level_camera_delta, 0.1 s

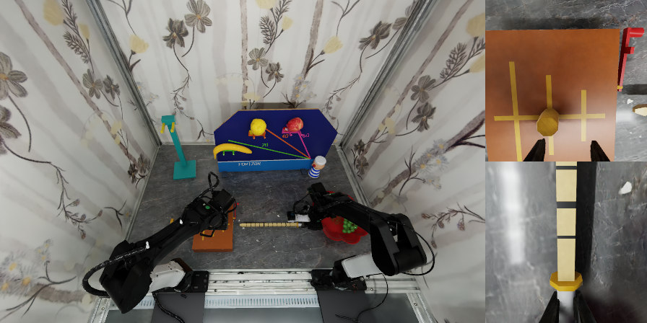R 290 880 341, -25 97 0, -2 -1 100, 13. L -94 811 320, 3 96 27, 100 -3 -2, 42. Camera 912, 1 78 63, 100 -1 0

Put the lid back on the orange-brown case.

R500502501500501500487 L525480488499496503501
